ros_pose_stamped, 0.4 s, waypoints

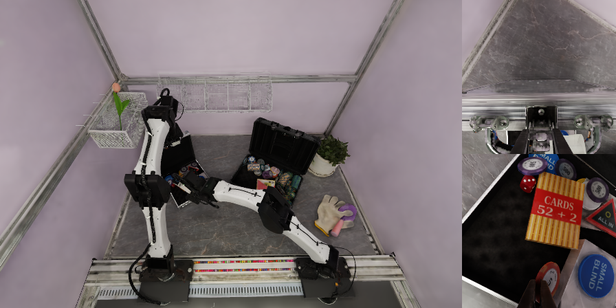R 323 235 61, 44 42 -79, 87 -42 26, 5. L 468 322 257, 35 23 -91, 55 -83 0, 23. Camera -118 56 879, 63 -1 -78, -2 -100 0
right_pose: {position: {x: 0.3234, y: 0.2348, z: 0.0614}, orientation: {x: -0.781, y: -0.535, z: -0.319, w: 0.050}}
right_gripper: {position: 0.0048}
left_pose: {position: {x: 0.4676, y: 0.3217, z: 0.2571}, orientation: {x: -0.935, y: -0.281, z: -0.207, w: 0.063}}
left_gripper: {position: 0.0226}

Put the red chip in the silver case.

right_pose: {position: {x: 0.3216, y: 0.2467, z: 0.0462}, orientation: {x: -0.763, y: -0.551, z: -0.331, w: 0.075}}
right_gripper: {position: 0.0000}
left_pose: {position: {x: 0.4675, y: 0.3217, z: 0.2571}, orientation: {x: -0.935, y: -0.281, z: -0.207, w: 0.063}}
left_gripper: {position: 0.0072}
